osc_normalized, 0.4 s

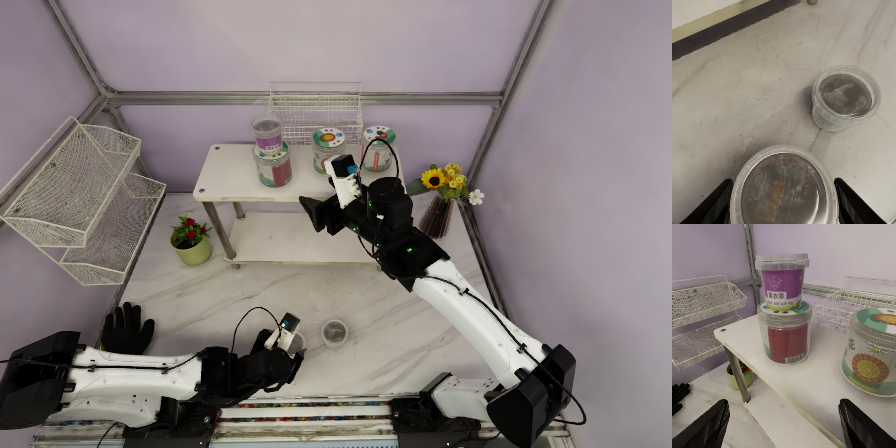R 342 -41 413, 72 68 -11, 69 -73 -2, 77. L 143 34 92, 63 -41 -66, -58 -82 -5, 69. Camera -133 -60 885, 64 -2 -77, -2 -100 1

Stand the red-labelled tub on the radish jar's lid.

[-0.152, -0.126, -0.218, 0.005, 0.003, 0.220, -0.69, 0.082, 0.003, 0.169, -0.011, -0.004, -0.249, -0.44]
